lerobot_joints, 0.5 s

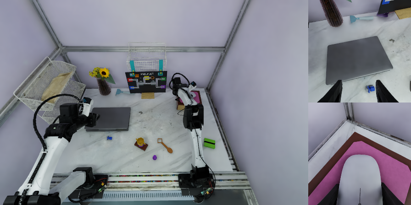R joints 7 145 132 -53 44 57, 579 -347 88, 37 -65 -66, -87 -50 0, 59. L joints 1 57 58 -44 9 9, 298 281 235, 73 -16 -67, -21 -98 0, 48. Camera -130 -54 881, 63 -1 -78, -1 -100 1
{"right_j1.pos": 7.4, "right_j2.pos": 145.3, "right_j3.pos": 132.5, "right_j4.pos": -52.9, "right_j5.pos": 44.1, "right_j6.pos": 57.5, "right_grip.pos": 64, "left_j1.pos": 1.3, "left_j2.pos": 56.5, "left_j3.pos": 57.6, "left_j4.pos": -43.5, "left_j5.pos": 9.4, "left_j6.pos": 9.0, "left_grip.pos": 52}

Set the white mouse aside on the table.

{"right_j1.pos": 9.4, "right_j2.pos": 136.4, "right_j3.pos": 124.1, "right_j4.pos": -51.5, "right_j5.pos": 44.3, "right_j6.pos": 57.8, "right_grip.pos": 20, "left_j1.pos": 1.3, "left_j2.pos": 56.5, "left_j3.pos": 57.6, "left_j4.pos": -43.5, "left_j5.pos": 9.4, "left_j6.pos": 9.0, "left_grip.pos": 52}
